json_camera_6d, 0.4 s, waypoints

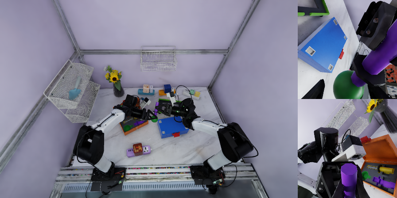R 55 52 772, -97 -18 16, 17 -7 98, 17. L 26 121 784, 91 29 30, 37 -22 -90, 66. Camera 874, 0 -64 -77
{"right": {"position": [0.055, 0.052, 0.772], "rotation": [0.166, -0.981, -0.101, 0.171, -0.072, 0.983], "gripper": 0.017}, "left": {"position": [0.026, 0.121, 0.784], "rotation": [0.198, -0.930, 0.309, 0.373, -0.221, -0.901], "gripper": 0.066}}

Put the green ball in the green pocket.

{"right": {"position": [0.055, 0.053, 0.772], "rotation": [0.170, -0.980, -0.102, 0.170, -0.073, 0.983], "gripper": 0.002}, "left": {"position": [0.029, 0.127, 0.783], "rotation": [0.201, -0.923, 0.327, 0.373, -0.236, -0.897], "gripper": 0.067}}
